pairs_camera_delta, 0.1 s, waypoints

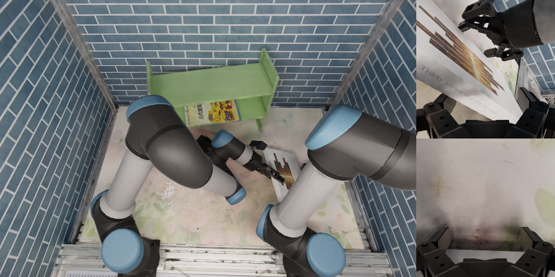R 436 206 1037, 19 52 83, 17 82 -55, 85. L 273 160 963, 80 56 23, 26 3 -97, 76. Camera 1000, -2 -55 -83

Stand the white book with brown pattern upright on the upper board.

R: position x=+0 y=+0 z=+0 rotation rx=+0.1 ry=+0.1 rz=-0.1 grip=+1 | L: position x=+1 y=-10 z=+5 rotation rx=-8.9 ry=-6.7 rz=-5.5 grip=-22
